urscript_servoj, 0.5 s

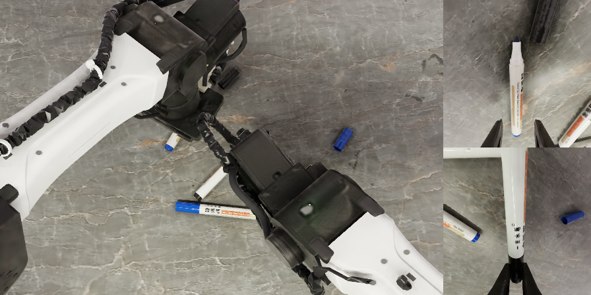R joints 46 99 68 -55 16 -4, 256 -105 65, 24 -14 -96, 71 -64 28, 14. L joints -33 127 104 -67 1 -9, 358 72 38, -2 -1 -100, -42 -91 2, 32. Camera 163 -5 751, 22 2 -98, 11 -99 0
servoj([0.7978, 1.7287, 1.1939, -0.9655, 0.2858, -0.0662]) # right
rq_move(217) # right
servoj([-0.5764, 2.2108, 1.8099, -1.1663, 0.0128, -0.1486]) # left
rq_move(165) # left

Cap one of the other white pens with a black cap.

servoj([0.7281, 1.8644, 1.3168, -1.0639, 0.1295, 0.3163]) # right
rq_move(255) # right
servoj([-0.5790, 2.2190, 1.8290, -1.1587, -0.0086, -0.1599]) # left
rq_move(164) # left
